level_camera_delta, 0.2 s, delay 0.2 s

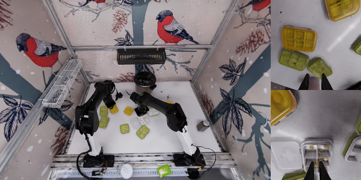R 42 834 436, 1 100 1, 90 -2 44, 7. L -206 764 470, 0 100 -2, 60 -1 -80, 18. Camera 887, -1 76 65, 100 1 0

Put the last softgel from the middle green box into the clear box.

R492508497499500502495 L500500500500500500501
